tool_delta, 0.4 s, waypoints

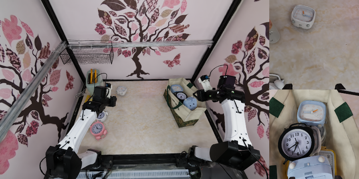R 406 589 453, -18 74 65, 97 2 25, 45. L -161 659 462, 21 70 68, 98 -10 -19, 48. Camera 891, 0 77 64, 100 1 0

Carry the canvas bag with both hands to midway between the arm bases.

R490538479477495524499 L524650589456504515499
